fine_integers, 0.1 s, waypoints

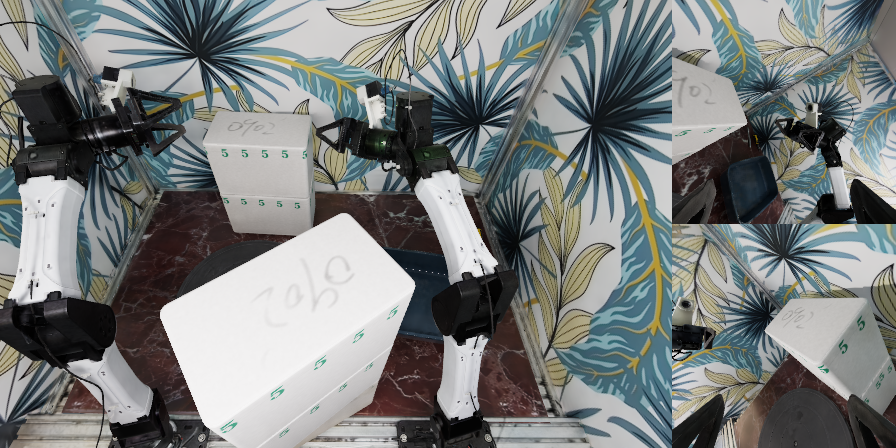R 497 -57 428, 48 85 -21, 61 -49 -62, 94. L 449 237 501, 52 -85 -7, -42 -32 85, 94. Camera -109 -55 877, 63 -1 -78, 0 -100 2
49736,-5684,42849,-18594,-3482,-9895,9380,44865,23696,50119,17048,-27,8329,9380

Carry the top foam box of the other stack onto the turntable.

53338,-4003,41317,-18491,-3472,-10368,9380,50188,26690,47022,17398,-437,9884,9380
